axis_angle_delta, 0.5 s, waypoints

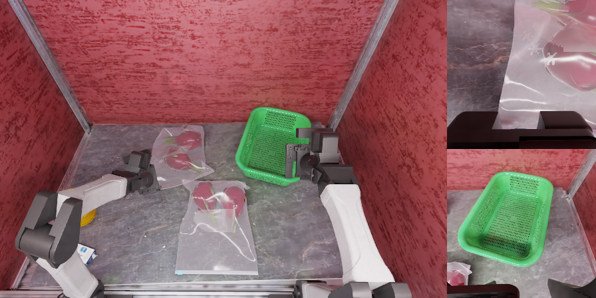R 340 -311 225, 75 -1 -67, 0 -100 1, 74. L 384 183 30, 57 -9 -81, 19 -95 24, 11. Camera -119 -61 886, 64 -1 -77, 0 -100 1

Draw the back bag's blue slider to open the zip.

right position: 2.5 4.2 -0.7; rotation: 0.07 -0.20 0.98 4.9; gripper: 6.0
left position: 3.2 4.7 0.0; rotation: 0.04 0.00 -1.00 12.6; gripper: 0.0
